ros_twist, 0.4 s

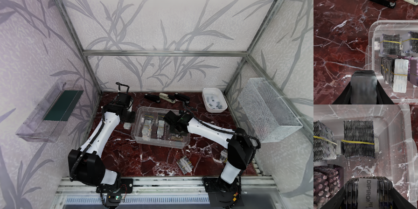R 298 -73 107, 42 -10 -90, -22 -98 1, 63. L 337 236 186, 43 -6 -90, -13 -99 0, 37. Camera -120 76 883, 63 -1 -77, -1 -100 1

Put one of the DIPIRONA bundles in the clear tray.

right_twist: {linear: {x: -0.004, y: -0.003, z: -0.086}, angular: {x: -0.04, y: 0.01, z: 0.05}}
right_gripper: {position: 0.022}
left_twist: {linear: {x: 0.000, y: 0.000, z: 0.000}, angular: {x: 0.00, y: 0.00, z: 0.00}}
left_gripper: {position: 0.023}
